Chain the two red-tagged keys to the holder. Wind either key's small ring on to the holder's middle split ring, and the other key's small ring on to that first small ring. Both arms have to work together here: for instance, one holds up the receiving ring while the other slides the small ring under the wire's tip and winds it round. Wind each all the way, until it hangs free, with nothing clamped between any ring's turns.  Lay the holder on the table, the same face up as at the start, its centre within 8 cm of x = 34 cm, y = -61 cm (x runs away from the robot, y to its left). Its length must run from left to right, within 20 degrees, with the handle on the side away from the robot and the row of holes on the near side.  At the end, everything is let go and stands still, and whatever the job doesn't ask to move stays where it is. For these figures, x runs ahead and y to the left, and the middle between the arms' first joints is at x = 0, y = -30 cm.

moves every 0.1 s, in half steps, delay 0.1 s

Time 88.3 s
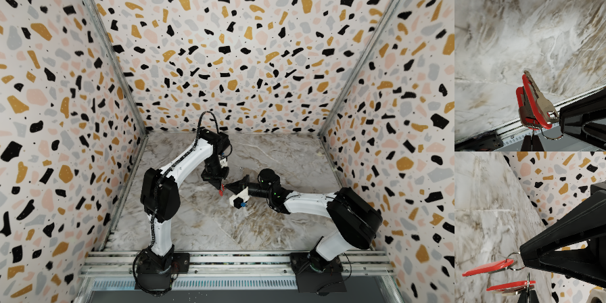C549 R505675357406524525489411544002 L498676353519595475593474475002

R500506497528496498499
R501504496517498499499
R501508496511498499499
R501510493508498499499
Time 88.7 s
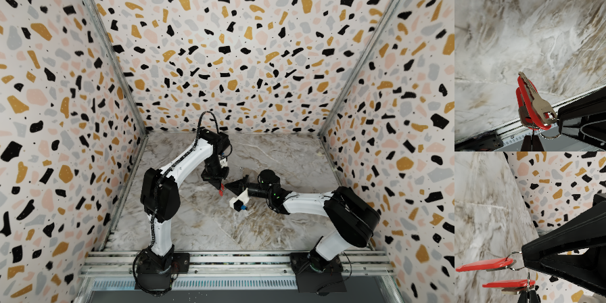C549 R505675357406522526487406533002 L498676353519595475593474475002

R501510493506498500499
R500510494
R500506497
hold
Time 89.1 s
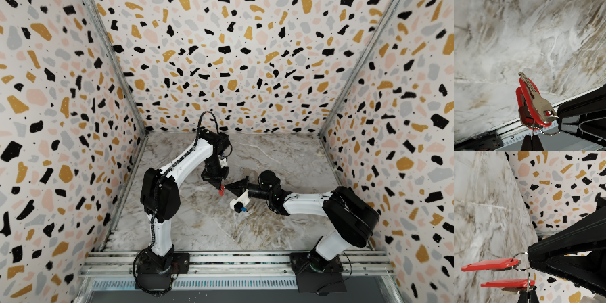C549 R505676356406521526487406530002 L498676353519595475593474475002

hold
hold
R494504500
R492506501
R493506502
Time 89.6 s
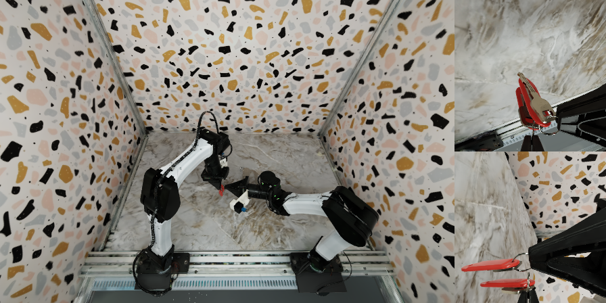C549 R504676356406521526487405529002 L498676353519595475593474475002

R495502503
R497498503
hold
hold
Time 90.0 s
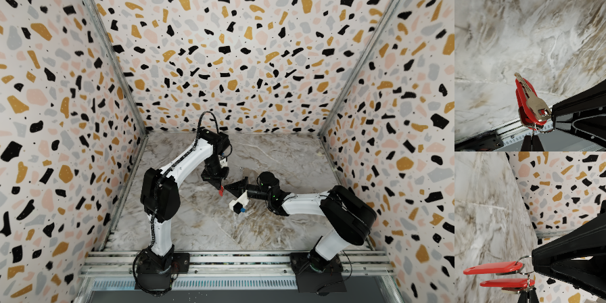C549 R504677356406521526487405529002 L498676353519595475593475475002

hold
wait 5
R497498503
R497496503
R497496503
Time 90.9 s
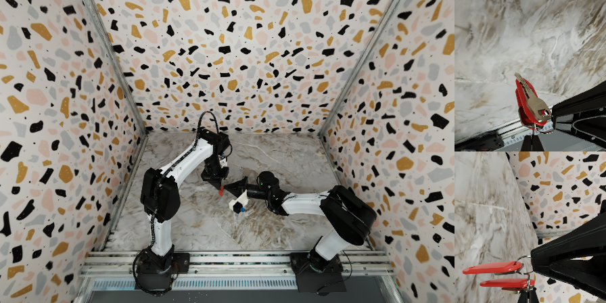C549 R504676356406521525487405529002 L498676353519595475594475475002

hold
hold
hold
hold
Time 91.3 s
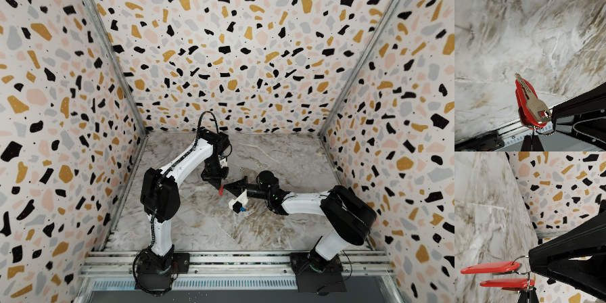C549 R503676356406521525486405530002 L498676354518595475594475475002

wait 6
R500500500510498498499
R500498500520496496499
R500498500527494494499
R500500500531492492499
R500500500524492494499
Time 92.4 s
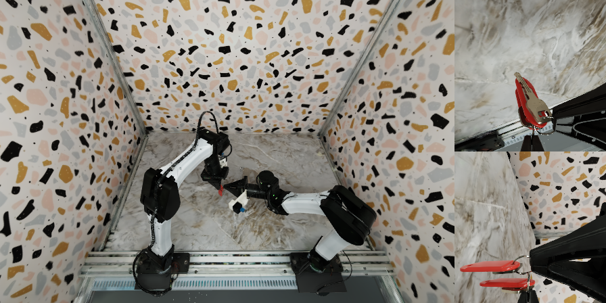C549 R503676357406521526485404524002 L498676354519595475594475475002

R501500501518494497499
R501500501513496498499
R503500500510496498499
R503498500507496498499
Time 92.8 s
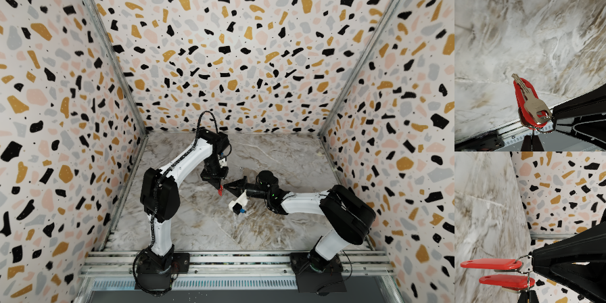C549 R503676357406521525483403517002 L497676354519595475594475476002

R503500500506498500499
hold
hold
hold
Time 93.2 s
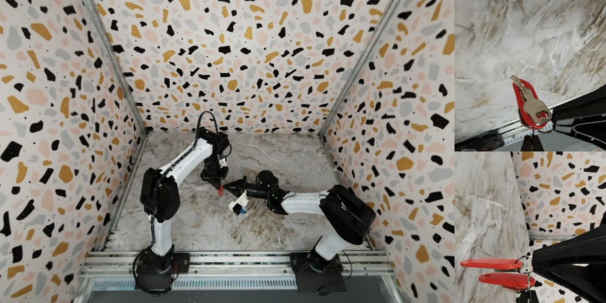C549 R503676357406521525482403515002 L497676354519595475594475476002

hold
hold
hold
hold
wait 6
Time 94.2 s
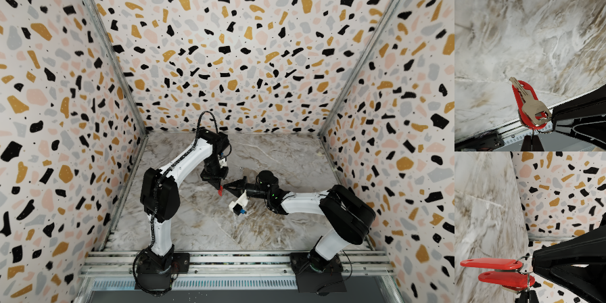C549 R503676356405521525482403515002 L497676354519595475594475476002

hold
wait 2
R503504500
R503506500
R503506500
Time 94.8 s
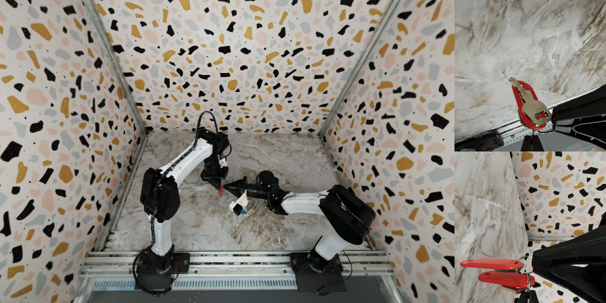C549 R503676356405521525483403514002 L497676353519595475594475476002

R504508498
R503510497
R503512497
R503512497
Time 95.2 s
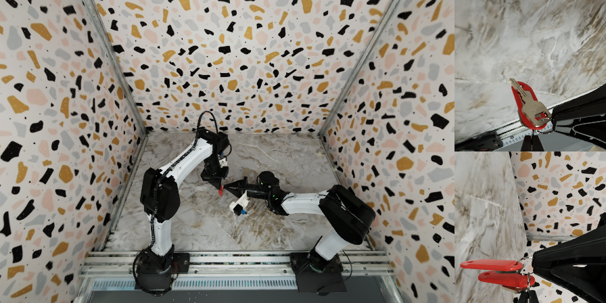C549 R503676356405520525483402513002 L498676354520595475593474476002

R504514498
R504516498
R504516498
R504518498
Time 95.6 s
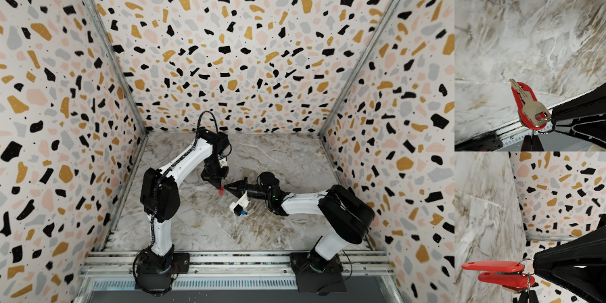C549 R504676356405519525484402513002 L498676354520595475593474476002

R504516498
R504516498496500496499
R504516498496500496499
R504516498496500496499
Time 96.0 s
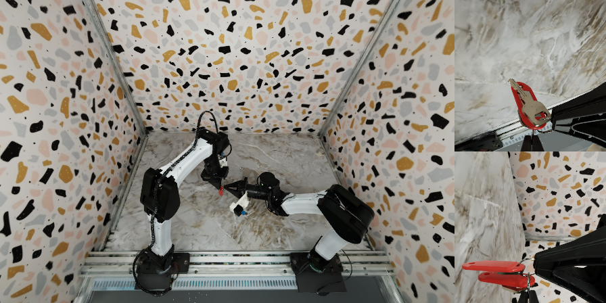C549 R504676356405518525484402512002 L498676354520595475593474476002

R504516498496500496499
R504516498496500496499
R503516500496500496499
R503516500496500496499
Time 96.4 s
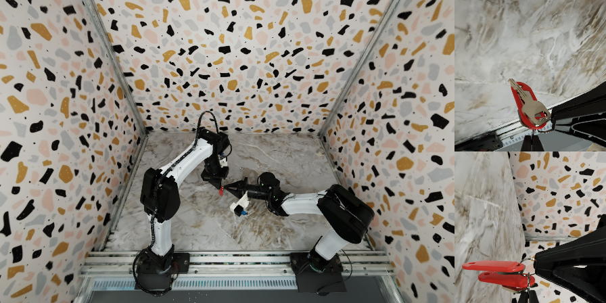C549 R504676356405518525484402512002 L498676354520595475593474475002

R503514500496500496499
R503512500496500496499
R503512500496500496499
R503512500496502496499
R503512500496502496499
R503512500496502496499
R503512500496502496499
R503510500
R501510499
R501510499
R501510499
R503510497486502495499 L497498500510498498500
R501510496474504496499 L499498499520494496500
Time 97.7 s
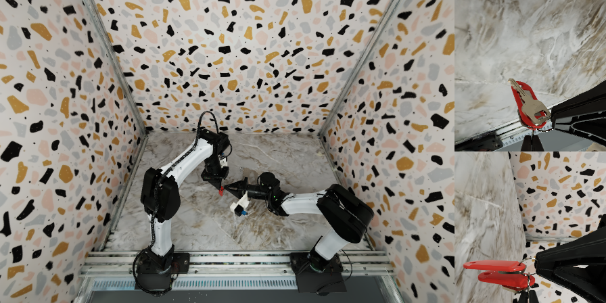C549 R504677356405519524484402513002 L498676354520595475593474475002

R501508496464504495499 L499498499531492492500
R500498497462506498499 L496486502541488490500
R497490500460508500499 L495478506545488489500
R499492501460510500499 L495480509545486489500
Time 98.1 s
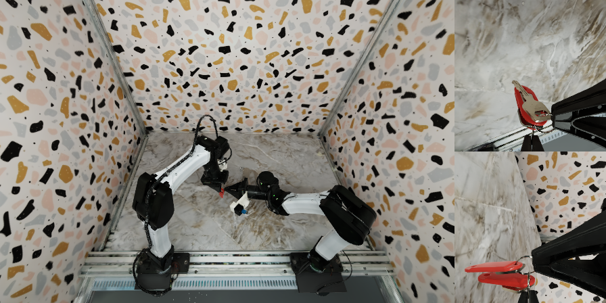C549 R504678355406525522482406529002 L498678352523596485593474475002

R501500501459512501499 L498486511543486490500
R503504503459514504499 L499490513543486490500
R502504504461514505499 L500488516545486489500
R502500504462514507499 L498486520547484489500
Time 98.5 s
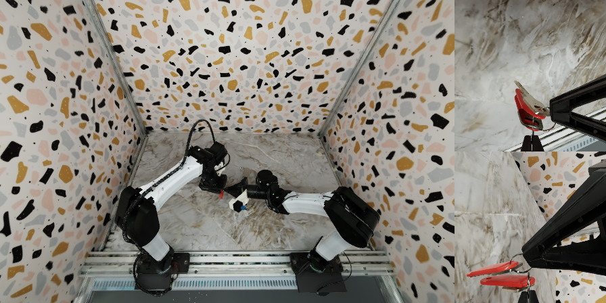C549 R504679354407529521484414548002 L498678349527596501593474474002

R498486506478510510499 L503486527539488489500
R489458512495506517499 L509496529525492493500
R484442515508504521499 L515502529515494495500
R482438514514502520499 L511508523510496498500
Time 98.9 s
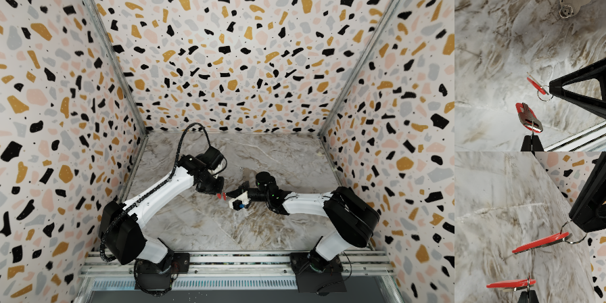C549 R507686353410539520483426565002 L496675350530594517593474475002

R482438514517500520499 L510510519507496498500
R482436514520498520499 L510510516507498498500
R482436514520498520499 L509510514507498498500
R481438512520498520499 L506508508
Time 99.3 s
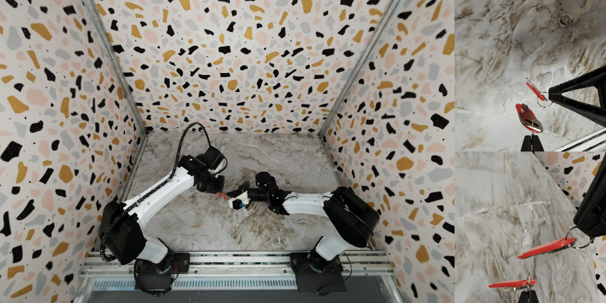C549 R507686353410539520484427567002 L497675351530593520594475476002

R484440512518498519499 L505502507
R485446511517498517499 L502498504
R488456511515498513499
R490466505510498509499
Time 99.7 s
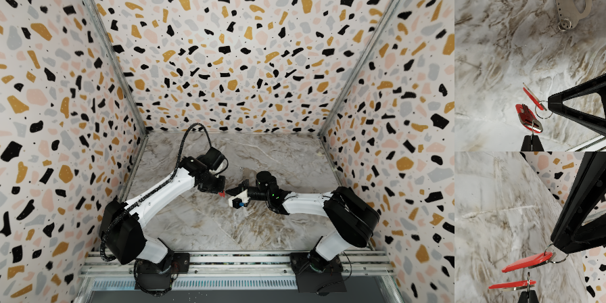C549 R505682355408532522488423562002 L498676352531593522594475475002

R496478502506498505499
R499490499
R501496499
hold
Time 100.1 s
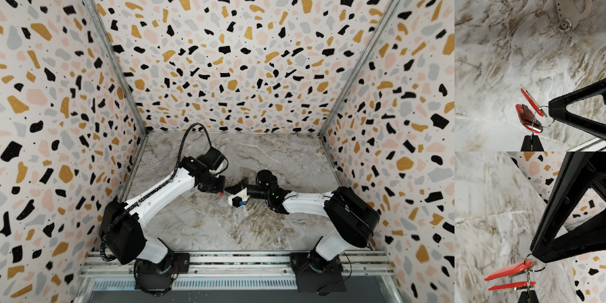C549 R504679355407529522490421561002 L498676352531593522594475475002

hold
hold
hold
hold
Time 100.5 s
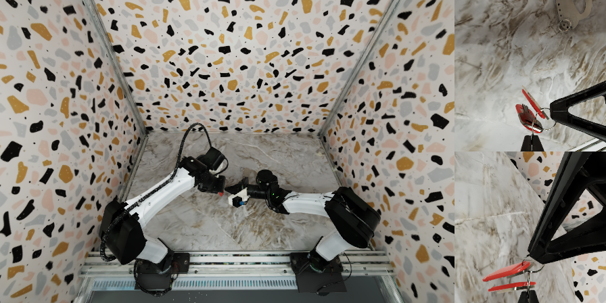C549 R504679355407529522490421560002 L498676352531593522594475475002

hold
R503502500503500500499
R506500500506500500499
R506498500515498498499 L500500500486504504500
R507496501523498499499 L500498500472508507500
R506496502533496499499 L503496503461512508500
R506498505538496499499 L501494501458514508500
